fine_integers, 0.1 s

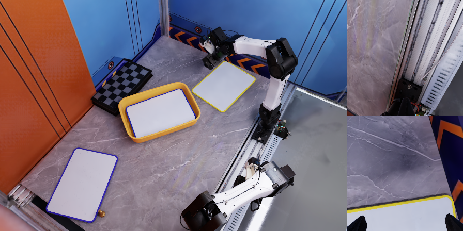R 384 -450 109, 44 -30 -84, -26 -94 20, 83. L -23 127 154, 41 -4 -91, -88 -27 -38, 0. Camera -39 547 1175, 31 -47 -83, -84 -54 -1
38396,-44992,10926,27732,-3029,7165,8340,-2285,12664,15363,-22836,17451,-5268,0

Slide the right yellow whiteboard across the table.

38196,-48092,8752,28089,-4407,7041,8476,-2288,12679,15346,-22837,17443,-5267,0
